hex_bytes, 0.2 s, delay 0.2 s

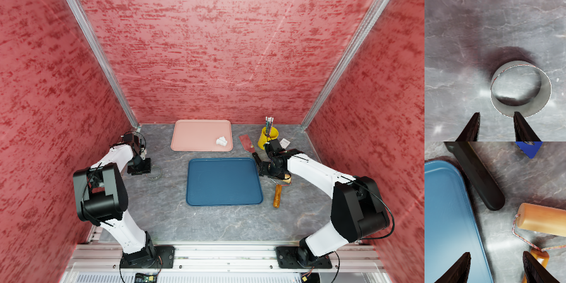R 281 724 385, 4 97 25, 98 2 -21, 56. L -334 737 402, -2 99 14, 99 0 16, 36. Camera 797, 1 77 63, 100 -1 0

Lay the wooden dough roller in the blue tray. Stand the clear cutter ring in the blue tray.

7AA8A17FE7DD7DC84C5CC8057FB8077FE80D800974
